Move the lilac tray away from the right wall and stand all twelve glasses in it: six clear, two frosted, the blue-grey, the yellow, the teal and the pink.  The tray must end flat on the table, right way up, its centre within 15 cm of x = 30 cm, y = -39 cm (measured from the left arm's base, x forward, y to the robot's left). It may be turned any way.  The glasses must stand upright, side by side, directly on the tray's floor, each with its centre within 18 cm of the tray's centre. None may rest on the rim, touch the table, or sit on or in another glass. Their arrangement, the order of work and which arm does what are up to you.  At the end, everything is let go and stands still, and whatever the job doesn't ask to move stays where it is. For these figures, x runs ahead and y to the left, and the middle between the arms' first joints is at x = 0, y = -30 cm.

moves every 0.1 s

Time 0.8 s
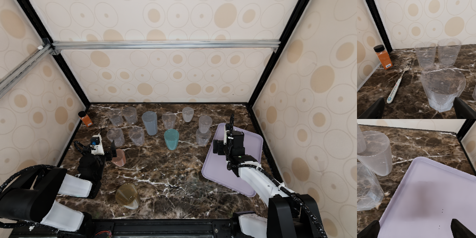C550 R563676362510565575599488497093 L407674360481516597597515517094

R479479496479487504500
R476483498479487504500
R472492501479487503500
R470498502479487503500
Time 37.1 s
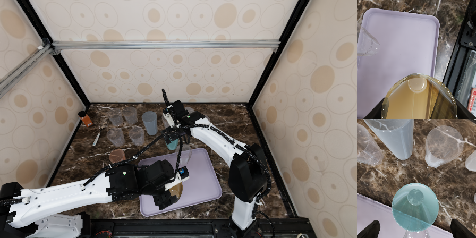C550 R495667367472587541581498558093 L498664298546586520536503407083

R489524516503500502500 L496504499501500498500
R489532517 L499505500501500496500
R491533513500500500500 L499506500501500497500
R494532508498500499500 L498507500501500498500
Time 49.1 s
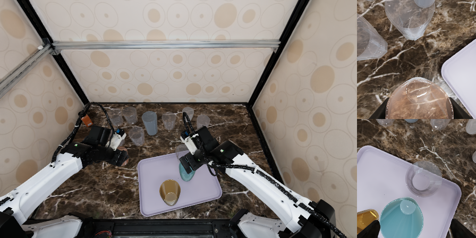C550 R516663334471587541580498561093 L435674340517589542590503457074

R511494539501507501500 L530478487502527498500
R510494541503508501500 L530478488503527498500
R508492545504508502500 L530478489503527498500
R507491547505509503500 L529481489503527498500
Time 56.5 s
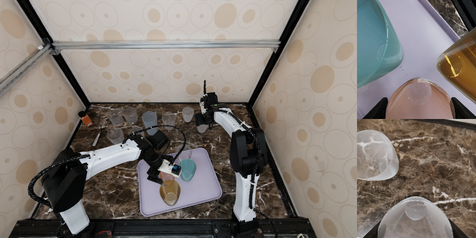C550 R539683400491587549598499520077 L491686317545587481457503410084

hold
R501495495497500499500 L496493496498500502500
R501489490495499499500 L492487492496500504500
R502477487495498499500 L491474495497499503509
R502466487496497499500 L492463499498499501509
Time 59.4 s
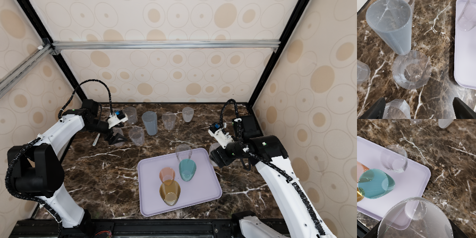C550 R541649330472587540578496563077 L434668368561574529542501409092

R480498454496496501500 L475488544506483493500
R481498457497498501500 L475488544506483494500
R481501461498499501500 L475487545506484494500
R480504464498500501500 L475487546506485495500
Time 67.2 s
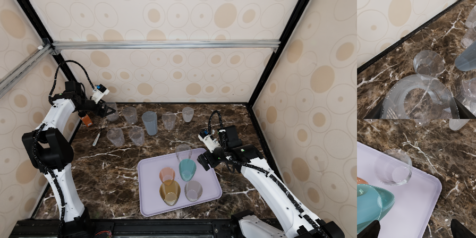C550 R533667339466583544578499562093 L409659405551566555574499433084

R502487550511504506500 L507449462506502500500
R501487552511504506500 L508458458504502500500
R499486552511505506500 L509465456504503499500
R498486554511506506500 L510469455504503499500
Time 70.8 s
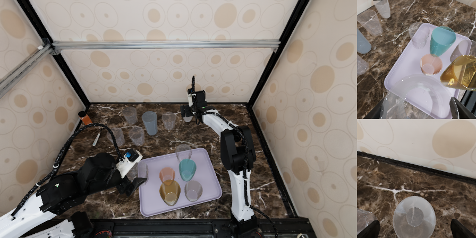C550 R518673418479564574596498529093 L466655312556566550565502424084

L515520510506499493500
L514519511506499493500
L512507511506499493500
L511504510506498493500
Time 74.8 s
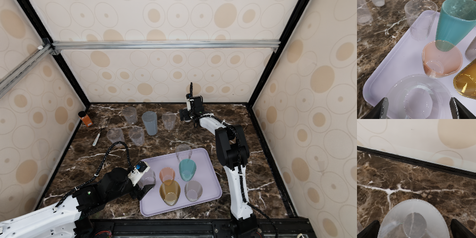C550 R517686422479564574596498529093 L470680315559561553566502425084

L499506499
R499501500500500500495 L499508499
R499501500500500500495 L499509499
R499501500500500500492 L499506499499500501514
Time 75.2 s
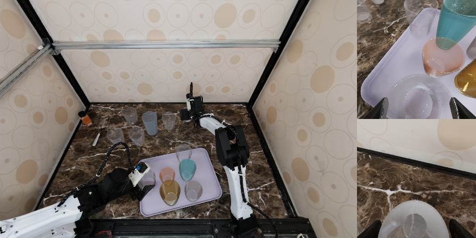C550 R517685422479564574596498529087 L469682315558562553566502425085

R499501500500500500492 L500503500500500500510
R500501500500500500492 L500501500500500500507
R500501500500500500492 L499503499
R500502500500500500492 L498504498
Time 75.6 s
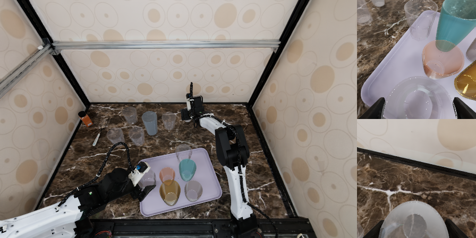C550 R517685422479563574596498529076 L470681315559560553566502425092

R500502500500500500492 L498505498
R500502500500500500492 L498505498
R500502499499500500492 L498505498
R500502499499500500495 L498504498
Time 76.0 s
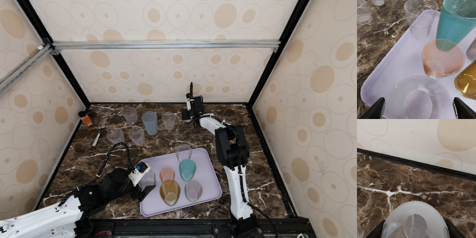C550 R517685422479563575596498529073 L470682315559561553566502425092

R500502499499500500495 L498503499
R500502499499500500506 L499502499
R500502499 L499502499
R500496498 L495501496497500504500
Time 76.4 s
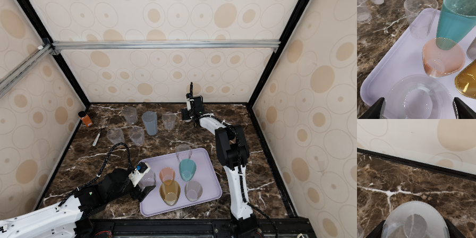C550 R517685422479563575596498529073 L469682315558562553566502425092

R501489496498500499500 L491499493495500506500
R501477494498499499500 L493484494496500505500
R502465492 L498466498
R504453486500497500500 L499454506
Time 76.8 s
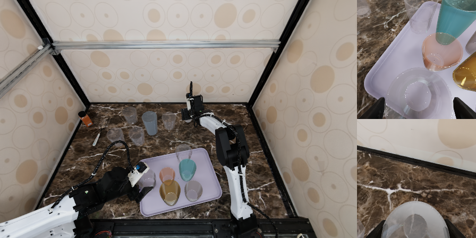C550 R517685421479566572596498529073 L468678314555566550566502425092

R506442481502495501500 L496454510500498499500
R510435473504494501500 L490462519500497499500
R511437467505493501500 L486469526501497499500
R516452461504492500500 L482478531502497499500
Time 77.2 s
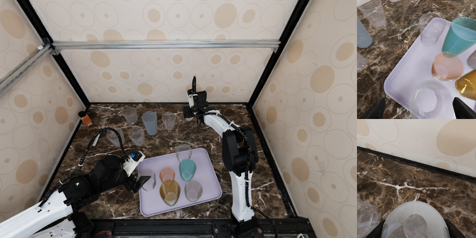C550 R519672414475565572594499534073 L464667321552565555571502430092

R517466459503492500500 L483484533502497499500
R517477456502491500500 L482487534502497499500
R516478457503490500500 L482487535503496499500
R514476458505490501500 L482485537504495499500
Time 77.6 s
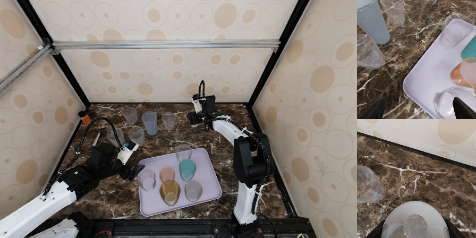C550 R525671400471568567592499540073 L455668332545568558578501438092

R514474460507489501500 L482484538504494499500
R513475460507489501500 L482483540504494499500
R512478460507489501500 L481482541505493498500
R511480459506488501500 L480483542505493499500
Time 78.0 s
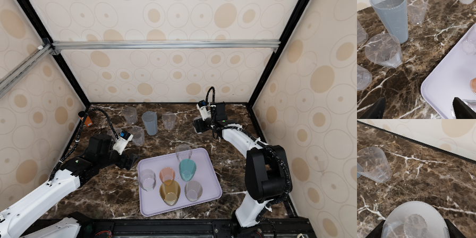C550 R531669387466568565588499547073 L447668343537570561585501447092

R509483458506488501500 L480484542505492499500
R508483457506488501500 L481484543504492499500
R507486455505487501500 L481484544504491499500
R506487454504487501500 L482484546504490499500
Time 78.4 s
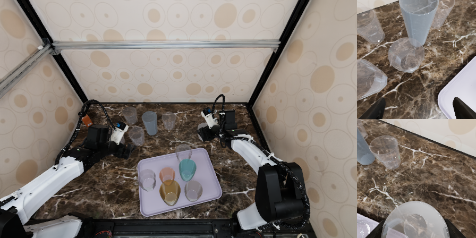C550 R535668375460566564584499555073 L440669354530571564590501456092

R505490452503487501500 L482485547504489499500
R503494449501487501500 L484486547504489500500
R502497448500487501500 L484486548503488500500
R501498447500487501500 L486486548503488500500
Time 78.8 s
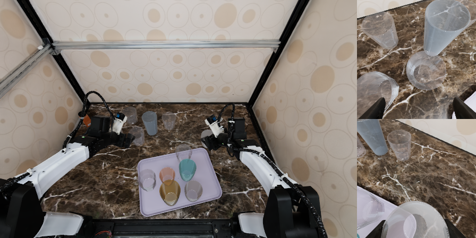C550 R538666362454564561579498562073 L436669367522572565594502466092

R500500446499487501500 L486487548503488500500
R499501444499487501500 L486489546502488500500
R498502444498487501500 L486491545501488500500
R497503443498488501500 L486492545500489500500
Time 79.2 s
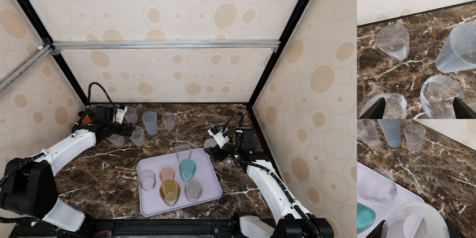C550 R539665349449563558573496569073 L434668381515573567597502475092

R495504443497488501500 L485493544500489500500
R495506442497488501500 L485494542499490500500
R495508442496489502500 L485495541499491500500
R495511441495489502500 L485495541499492500500
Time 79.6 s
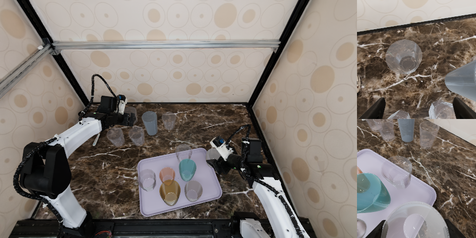C550 R540665335445563555567495574073 L432668395509573567599502484092

R494513441494489502500 L486496541500493500500
R493515442494490502500 L487497538500494500500
R493517446495491503500 L489498533501495499500
R493515457495493503500 L490497522501496499500
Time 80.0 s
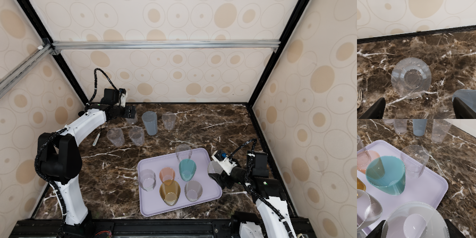C550 R540667322443563552563493577073 L430668406507573568599502488092

R493516464495493503500 L491499517
R493517469495494503500 L491499516
R494517471495495503500 L492499517502499500500
R494516476496496504500 L492501513
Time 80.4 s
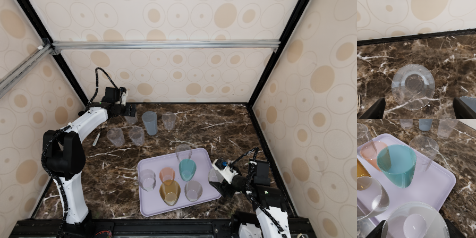C550 R540671315442564550561494579073 L429670410506573568599502489092

R493514480497496504500 L492502510
R493514483497496504500 L493500510
R493511485498497504500 L494498510
R493510487498497504500 L494496510
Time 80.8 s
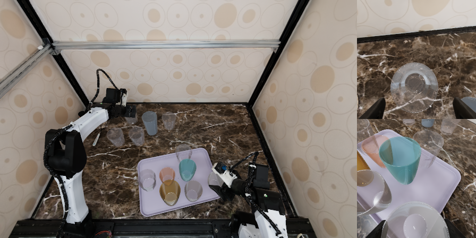C550 R540675313442565549561494579073 L429672410506574567599502489092

R493510488498497504500 L494493509503499500500
R494511489498497504500 L494492509503499500500
R494508491498498504500 L494492509503499500500
R494505492499498503500 L494493509503499500500
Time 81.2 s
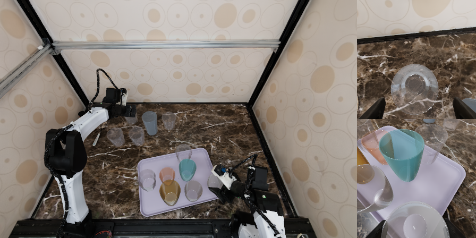C550 R540677312441565548561496579073 L428672411505574567599502490092

R494501493500497503500 L495494507
R494501493499498503500 L497496504
R494502493499498503500 L499497503
R494502493499498504500 L500498502
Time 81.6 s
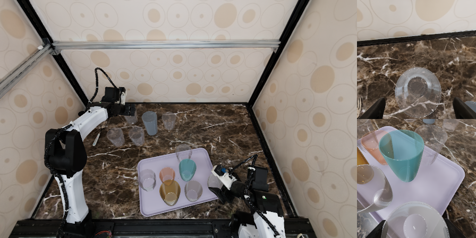C550 R540677312441565549560495579073 L427671412505573568600502491092

R495502494499498503500
R496501495498498503500
R497500496
R498501496
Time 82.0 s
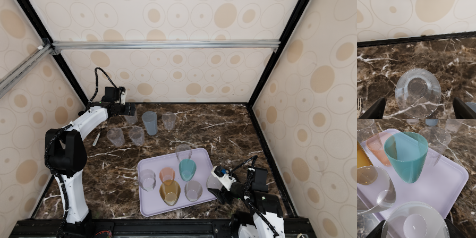C550 R539677311439563547559497580073 L427671413505573569600502491092

R499501497
hold
hold
hold
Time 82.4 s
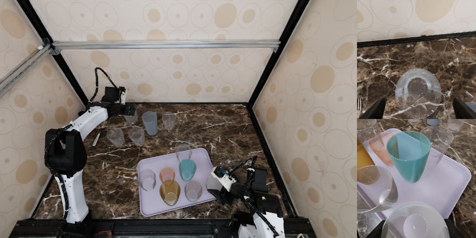C550 R538678310438564546559498581073 L427671413505573569600502491092

hold
hold
R500506501501500500500 L500507506502500500500
R500511502502499501500 L501515513504500499500
R500517501501500501500 L501526515
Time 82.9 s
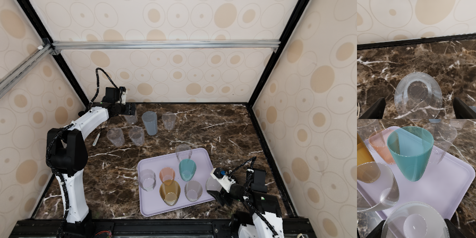C550 R538681309438564545558500581073 L428672415505571570600502491092

R501517502 L501534512500500500500
R501509504 L500532505
R501503506503500499500 L500528500497500500500
R502499506503500499500 L500516498
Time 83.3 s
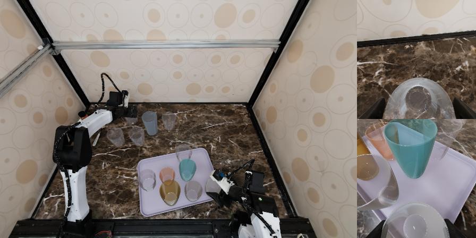C550 R538684309437564545558500581073 L428681418505571570600502491092

R502499505 L500510497
R502500504 L500507496
R501499504 L500507496
R501501503 L500508495498500500495
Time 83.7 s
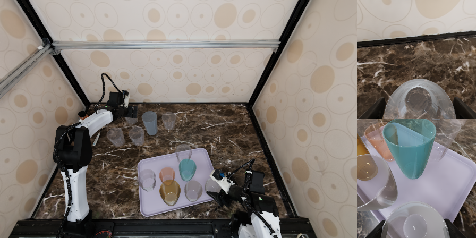C550 R538684310437563545558499581073 L428681418505571570600502491092

R501504502 L500508495498500500495
R501504501500500500514 L500508495498500500492
R500503500500500500512 L500505496498500500492
R500502500500500500507 L500501499499500500492
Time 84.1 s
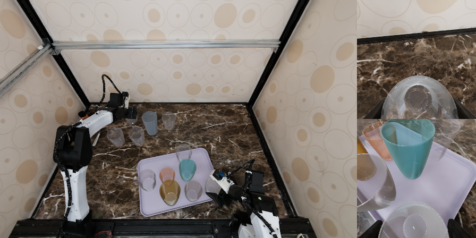C550 R538684310437563546558498581085 L428683417505572569600502491084

L500500499499500500492
L500500499499500500495
L500500499499500500495
L500500499499500500506
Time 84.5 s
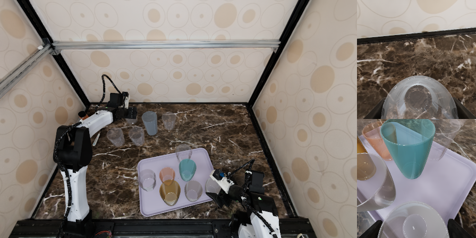C550 R538685310437563546558498581085 L428683417505572569600502491083

hold
R500493498499501500500 L499496495497500500500
R500486497498501500500 L499492491495500500500
R501473499498502500509 L498480490494499500500
R503461503499504499509 L498469490495499500500
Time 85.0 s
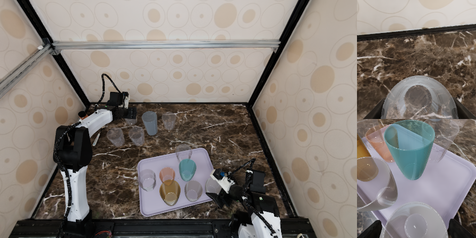C550 R538681310437563546558498581090 L427683416505576565600502490083

R503454505499504499506 L499456490498497500500
R502455503498505499500 L500445491501496500500
R498460507496505498500 L502437488503495500500
R494464512494506498500 L506428487506494499500
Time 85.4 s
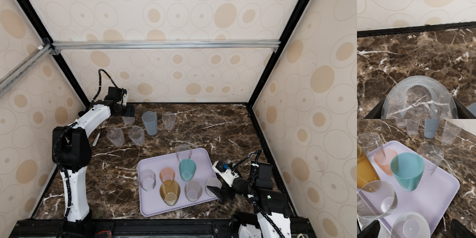C550 R537666313437561548558496581093 L426676413501579561600503493083

R490473523494507498500 L508426483508493499500
R490478534495510498500 L513428479508494499500
R490484543499512497500 L516435474508494499500
R489484550502513497500 L516441471507493499500
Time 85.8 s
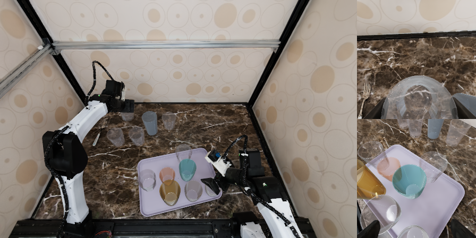C550 R531662318438566542558502581093 L429660407498577564600504498083

R489482554505513498500 L515448468507492498500
R488479556507513498500 L514457463505491498500
R486478557508513498500 L514466460504491499500
R484477555508511499500 L514470459504491499500
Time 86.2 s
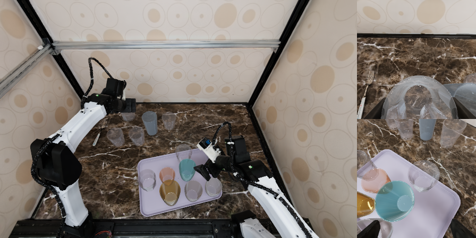C550 R525663331442569543563503578093 L435651397495575565600503504083

R484478555508511499500 L514473458504491499500
R485477555508511499500 L513474457505490499500
R483478554508511499500 L512476458505490499500
R483479553507510499500 L512480457505490498500
